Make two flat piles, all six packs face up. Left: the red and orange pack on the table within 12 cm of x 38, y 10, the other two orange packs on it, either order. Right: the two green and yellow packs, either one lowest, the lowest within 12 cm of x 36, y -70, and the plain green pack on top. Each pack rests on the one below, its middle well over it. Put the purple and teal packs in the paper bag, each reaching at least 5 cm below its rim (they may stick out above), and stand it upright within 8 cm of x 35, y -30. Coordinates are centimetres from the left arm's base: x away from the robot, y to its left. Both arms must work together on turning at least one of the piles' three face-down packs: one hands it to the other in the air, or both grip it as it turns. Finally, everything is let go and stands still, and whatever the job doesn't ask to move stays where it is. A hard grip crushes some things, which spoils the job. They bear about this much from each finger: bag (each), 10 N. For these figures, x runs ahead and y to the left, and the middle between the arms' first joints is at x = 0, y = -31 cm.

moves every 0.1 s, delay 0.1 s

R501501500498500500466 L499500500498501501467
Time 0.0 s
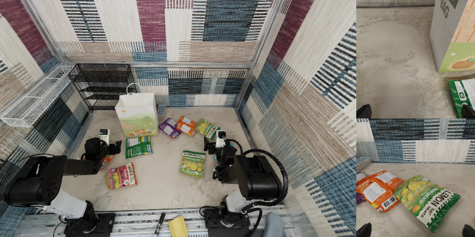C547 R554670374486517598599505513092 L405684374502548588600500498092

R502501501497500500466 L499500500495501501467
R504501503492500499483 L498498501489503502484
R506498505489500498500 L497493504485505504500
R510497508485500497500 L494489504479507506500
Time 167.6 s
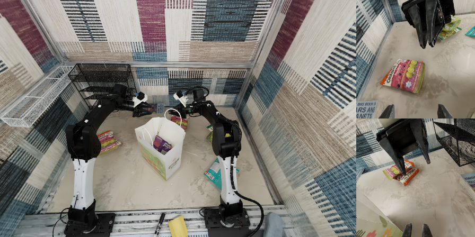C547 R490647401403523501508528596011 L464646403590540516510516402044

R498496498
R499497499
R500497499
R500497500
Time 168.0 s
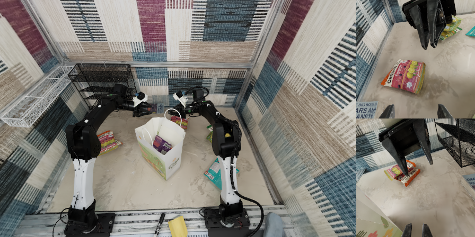C547 R489647400403523500507528596011 L465646403590540516510516402044

R500497500
R500496501
R500496501
R500497501
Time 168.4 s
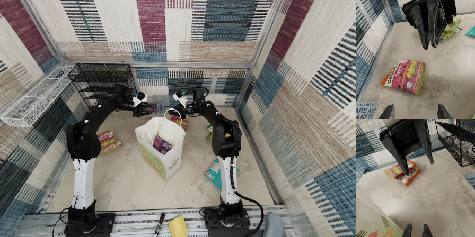C547 R489647400403523500507528596011 L465646403590540516510516402044

hold
hold
hold
R502504503499505498529
R504508506498508495529
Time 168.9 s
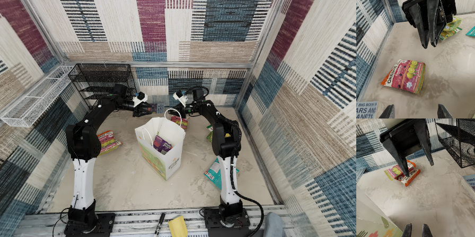C547 R489646400403523500507528596017 L465646403590540516510516402044

R510520514495519489516
R515527522493528484500
R519532528492535479500
R521533535493540477500
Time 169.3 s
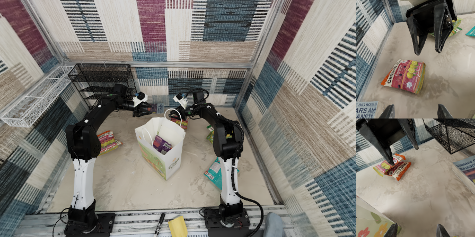C547 R491653402407534512523533592039 L465646403590540516510516402044

R523535538493542476500 L501502500497499499507
R526538538492544475500 L502505500493497498507
R530539538492545475500 L505513501483493495500
R533540537491546475500 L507522501473489493500
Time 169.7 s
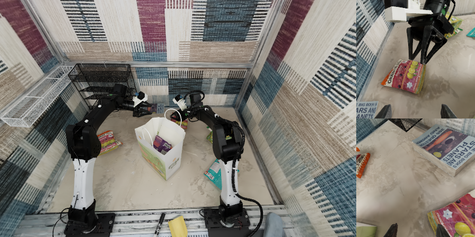C547 R495664410426556537560529574039 L465646404590540516512514402051

R534542536491546475500 L510527500464486491500
R535544537491545476500 L513524500461484489500
R534548533490542477500 L515521501459482487500
R535550526489540478500 L515521501458481486500
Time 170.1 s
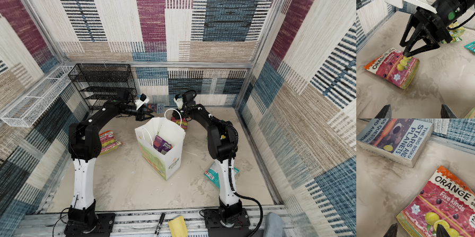C547 R499671420458572555588517545039 L466658404591539516526479406051

R532542518491532482500 L515517503458481486500
R528532511493526486500 L515513504459481486500
R523522505496518490500 L514513505460480486500
R518516504498513493500 L514521504458480486500
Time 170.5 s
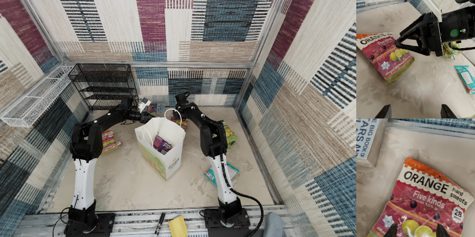C547 R504680425484582556598505521039 L470666404592536518538439430051

R514513503499509495500 L514525504456480487500
R510512504500507496500 L514527507457480487500
R508511506501506496500 L512530507458480489500
R507511506501505497500 L511532506460481490500
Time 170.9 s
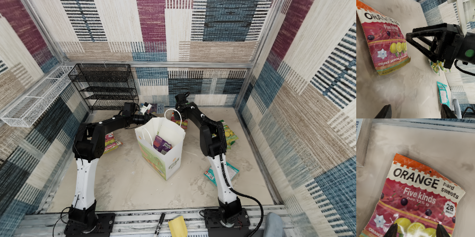C547 R507681424489583555599503515039 L473673405592532521537413469051

R506510505501504497500 L508525505468484492500
R504508504501503498500 L506518504476487494500
R502503503 L504511503486491496500
R500499503 L502507502493494498500
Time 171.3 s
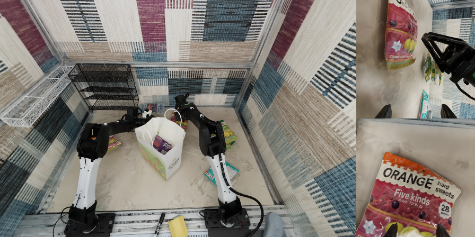C547 R508684425494583555599499512039 L476680406592532524532405502051

R499499502 L502508501496496500500
L502509499497498500500
L502509499
L502509499
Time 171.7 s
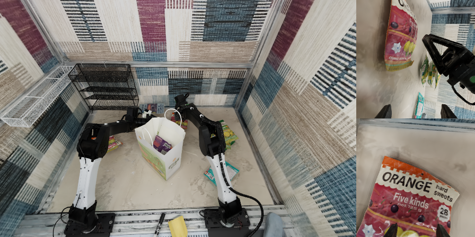C547 R508684426494582557599499511039 L476679406592531525530405507051

R500502498 L501509499
R500502498 L501507499
R500502498 L500504499
R500502498
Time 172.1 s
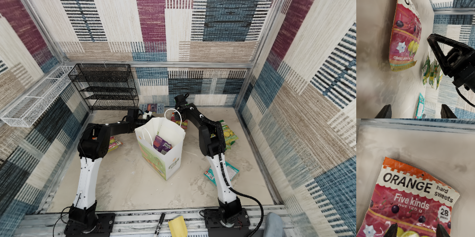C547 R508684426494582557599499511039 L476681406591532525530405509051

R500502498
R500501498
hold
hold
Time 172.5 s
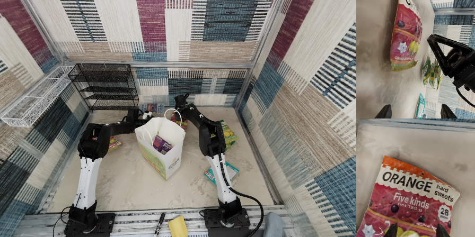C547 R508684426494582556599499511039 L476682406591532526530405509051

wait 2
R500500500
R500501500499499501500
R499504500
R498506500498499500500
R498509500
R498512501497499500500
R497512501497499500500
R497511502497499500500
R496508502
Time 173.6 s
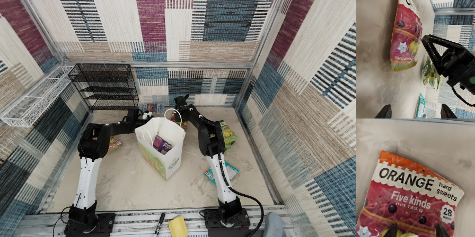C547 R508688426495584554599499511039 L476682406591532526530405509051

R496503503
R496502503
R496503503
R497505503
R497506503
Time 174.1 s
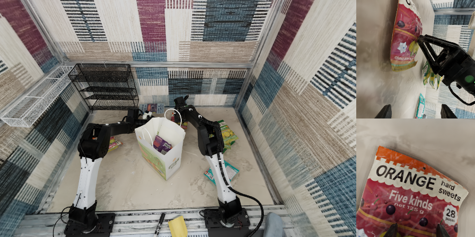C547 R508690425495585553599498511039 L476682406591532526530405509051

R497508503
R496510503
R497512502
R497514502
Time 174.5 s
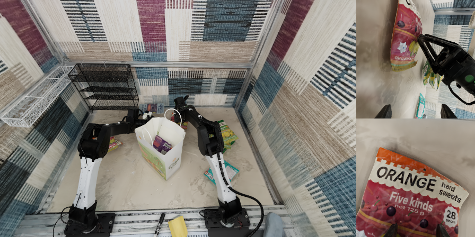C547 R508690426495584554599499511039 L476682406591532526530405509051

R497515501
R497514502
R498514501
R498515500
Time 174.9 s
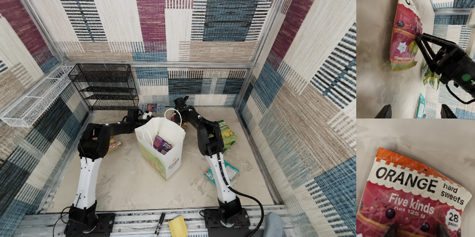C547 R508691426495584555599499511039 L476682406591532526531405508051

R499516499
R500500500500500500500
R500500500
hold
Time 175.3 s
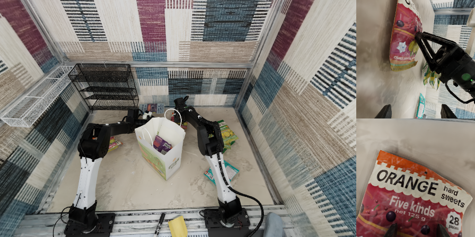C547 R507691427494583556599499511040 L476682406591532526531405508051

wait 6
R500503500
R500504500
R500506501
R500506500
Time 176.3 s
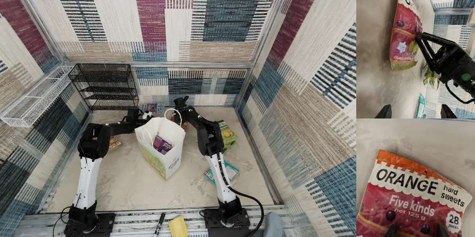C547 R508691427494583555599499511040 L476682406591532526531405508051

R499508495497497500500
R499509490493495500500
R498509484490492499500
R498510478488489499500
R497511477487486499500
R497512475487484498500
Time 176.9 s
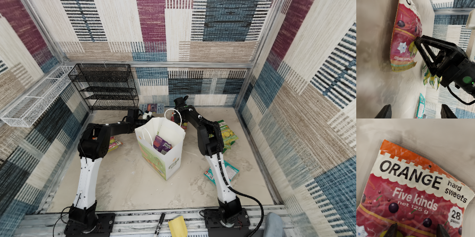C547 R507691424493586551599498517040 L476682406591532526531405508051

R496512472486481498500
R497511472487481497500
R499510476489485498500
R499510475488485498500
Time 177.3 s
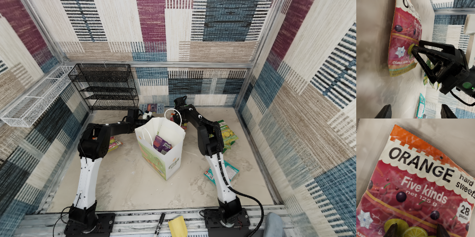C547 R505691421488589544595498531040 L476682406591532526531405508051

R500510475488485497500
R501510475488486497500
R500508480491486497500
R498506486493486498500
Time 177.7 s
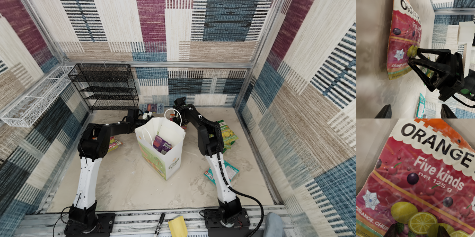C547 R505693414486593534590499543040 L476682406591532526531405509051

R496505490495487499500
R496506492496489500500
R496508492497491500500
R497507493497493500500
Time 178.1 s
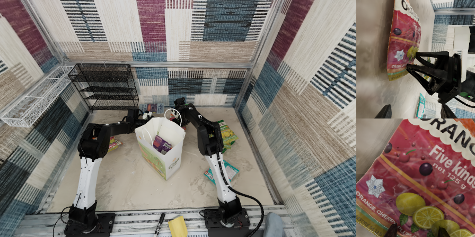C547 R504694412485594529586498551040 L476682406591532526531405509051

R497509494497495501500
R498510494497496501500
R498512494497497501500
R500500500500500500500
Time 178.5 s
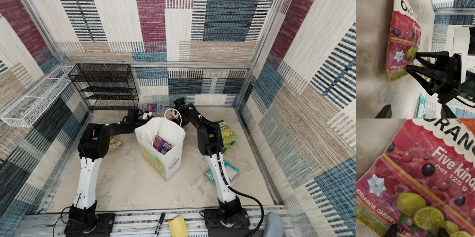C547 R504694412484594529584498554040 L476682406591532526531405509051

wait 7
R500497501
R500493501
R500486504501502500500
R500481506501504500500
R501484511502516502510
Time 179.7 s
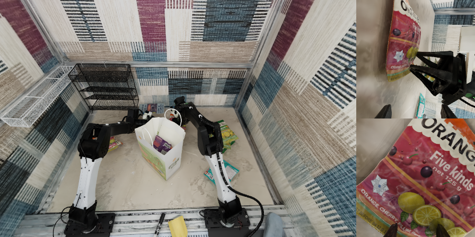C547 R504691413484594530584498554040 L476682406591532525531405509051

R502490514503526503510
R505498516504536503505
R505502520505542503500
R506505520506540503500
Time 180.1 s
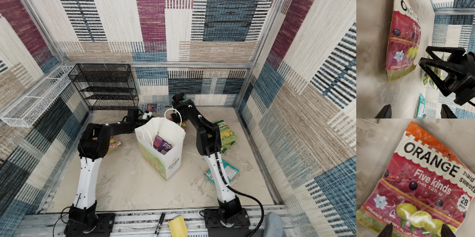C547 R503686418488592537594499534049 L476682406591532525531405509051

R508505518506536502500
R510508510504525501500
R509508508503517500500
R508507505503510499500
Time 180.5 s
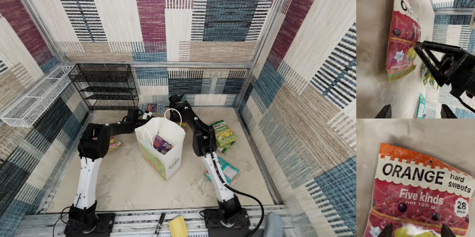C547 R502689422497591542600501505049 L476682406591532525531405509051

R506507505502506499500
R505507504502504499500
R504502505503503499500
R504502505503503499500
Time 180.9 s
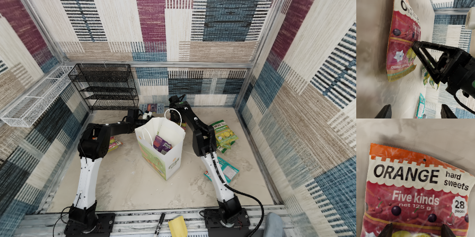C547 R503691422499591542600501500049 L476682406591532525531405509051

R504499505503503499500
R504498505503503499500
R504498505503502499500
R504498504502502499500
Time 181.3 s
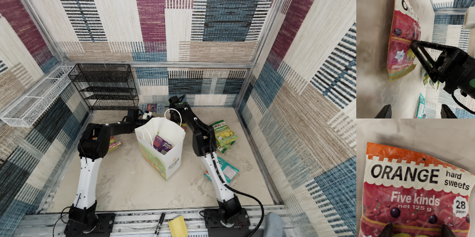C547 R503691422500590543600501499049 L476682406591532525531405509051

R503498502
R503498501
R502498501
R502498500
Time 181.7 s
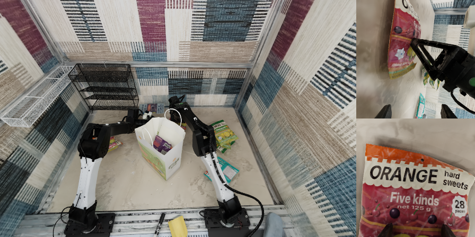C547 R504691423501590544600500498049 L476682406591532525531405509051

R502498500
R502498500
R502498500
R501498500
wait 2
R500498501
R500498501
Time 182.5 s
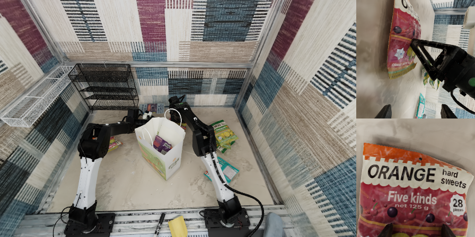C547 R504691422501590543600500498049 L476682406591532525531405509051

R499499501
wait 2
R500502501
R500505501
R499507501
R499510501
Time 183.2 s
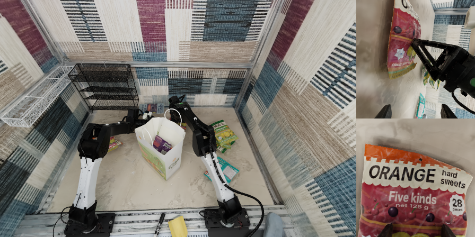C547 R504691423501590544600500498049 L476682406591532525531405509051

R499513500
R499513500
R499513498
R499514496
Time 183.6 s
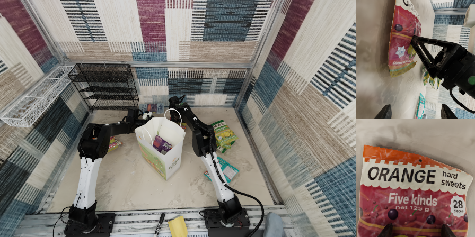C547 R504691424502589546600500497049 L476682406591532525531405509051

R499514495
R499515491496497500500
R499515488495495500500
R499516483493491500500
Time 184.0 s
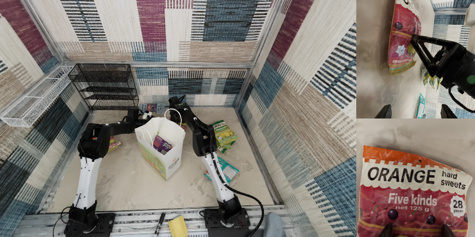C547 R504691424502588547600500497049 L476682406591532525531405509051

R498517479491488500500
R496517476489484500500
R495515476489481501500
R496516474488479500500
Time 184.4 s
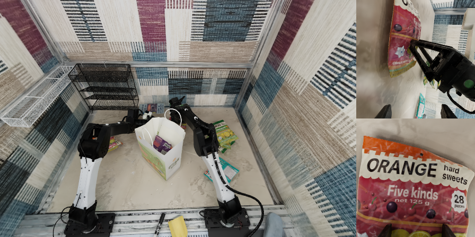C547 R504692422499589546600498505049 L476682406591532525531405509051

R496517471487477499500
R495518471487476499500
R495517471487476498500
R497516473489481498500
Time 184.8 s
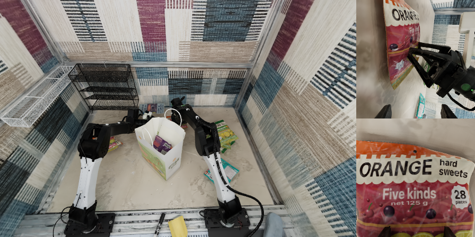C547 R503693420492591541597499523049 L476682406591532525531405509051

R497516472489481498500
R498516470488480497500
R499517470488480497500
R499518469487480497500
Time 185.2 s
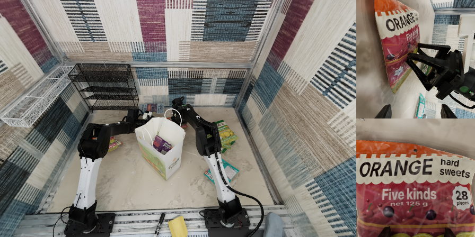C547 R502694418487591539593497537049 L476682406591532525531405509051

R500519469487483497500
R500519470487486497500
R502519471487489497500
R503520472487492497500
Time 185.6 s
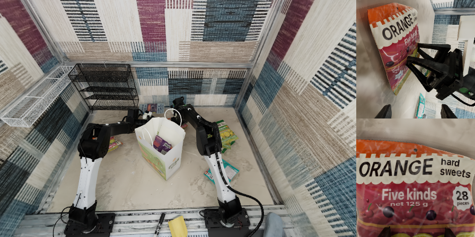C547 R502694417484592537588497547049 L476682406591532525531405509051

R504520472487494497500
R504521473487495497500
R500500500500500500500
hold
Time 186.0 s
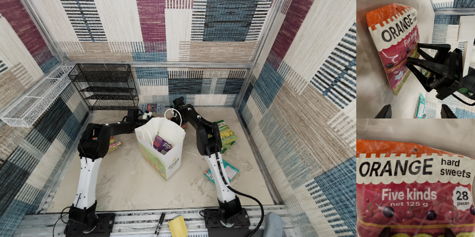C547 R502694417483592536587497549049 L476682406591532525531405509051

hold
R499501499
R499501498
R499501498
R499502498
R499502498
R499502498
R499502498
R499501498
R499501498
R499501499
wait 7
R500501499
R501502498499500501500
R501502497498500503500
R501502496496500505500
R500503494495499508500
R500502493494499510500
R500503491493499511500
R501502491493500510500
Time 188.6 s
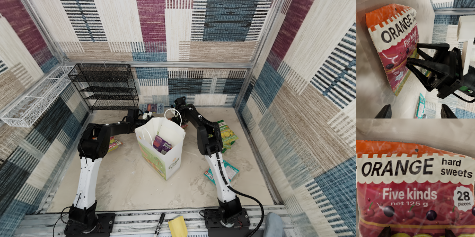C547 R501694417477591533587504550049 L476682406591532525531405509051

R501501490493500509500
R501501490494500508500
R501501490494500507500
R501500491495500505500
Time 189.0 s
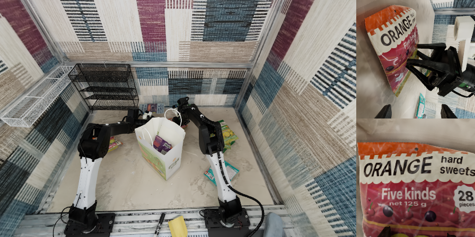C547 R501695416469590529586514550049 L476682406591532525531405509051

R502500491496500503500
R502500492496500502500
R502500492497500501500
R502500492497500501500
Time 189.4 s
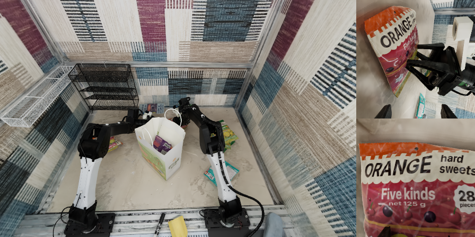C547 R501695416466590528585517549049 L476682406591532525531405509051

R502501492
R502501494
R502501496
R502501497
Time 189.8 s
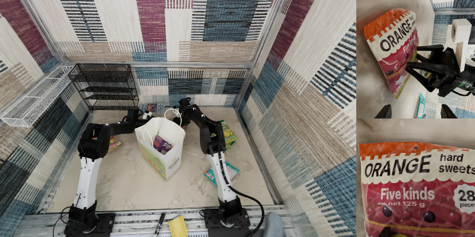C547 R501695415464590526585519549049 L476682406591532525531405509051

R502501497
R502502497
R502502497
R502502498
R502502499
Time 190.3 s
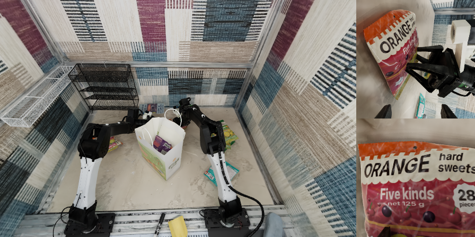C547 R501695414464590526585520549049 L476682406591532525531405509051

R502503500
R502503500
R502503500
R502503500
R502504500
R502504500
R501504500
R501504500
